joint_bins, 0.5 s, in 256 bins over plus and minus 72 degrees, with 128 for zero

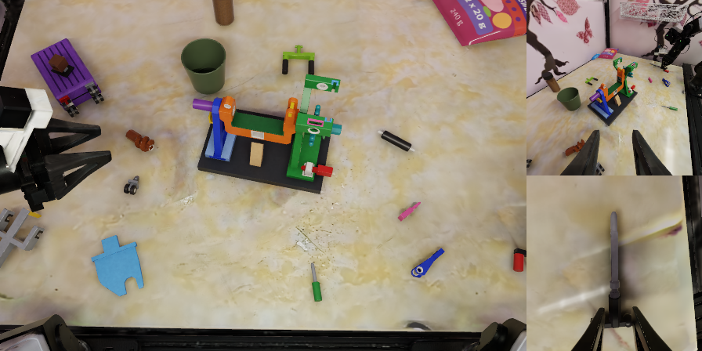R joints -33 71 34 -38 1 -19, 190 -431 33, 21 -16 -96, -26 -96 11, 32. L joints 21 65 51 -55 72 67, 250 230 234, 45 -84 -29, -88 -47 0, 37. Camera -2 12 712, 41 1 -91, 1 -100 -1

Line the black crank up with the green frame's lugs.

127 130 126 130 128 128 93 128 128 128 128 128 128 101
